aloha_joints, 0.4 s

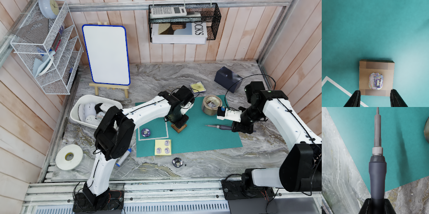R joints -3 76 58 -68 -12 -71, 228 -281 122, 9 22 -97, 93 -38 0, 15. L joints -48 122 97 -48 0 0, 314 -54 57, 18 -22 -96, -75 -66 1, 37. Camera -141 43 871, 56 -2 -83, -7 -100 -2
[-0.839, 2.137, 1.690, -0.835, 0.001, -0.008, 0.43, -0.058, 1.321, 1.017, -1.189, -0.213, -1.239, 0.17]

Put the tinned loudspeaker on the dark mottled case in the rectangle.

[-0.835, 2.163, 1.640, -0.755, 0.011, 0.037, 0.42, -0.058, 1.321, 1.017, -1.189, -0.213, -1.239, 0.00]
